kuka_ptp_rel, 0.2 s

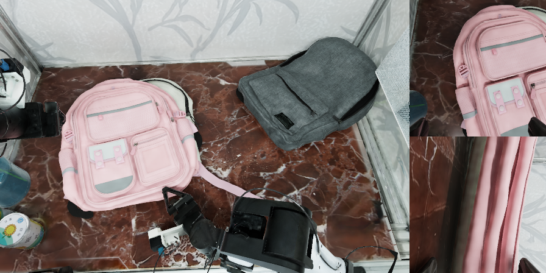R joints 71 126 32 81 30 -84, 220 69 50, 76 62 -20, 14 13 98, 75. L joints 5 77 86 -64 2 2, 329 325 284, 56 2 -83, 4 -100 0, 89. Camera -7 -26 789, 48 0 -87, -4 -100 -2

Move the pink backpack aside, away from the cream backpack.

R: PTP_REL {A1 -3.61, A2 -0.15, A3 -0.43, A4 0.67, A5 -7.86, A6 -1.44}
R: GRIP(75.9)
L: GRIP(89.0)
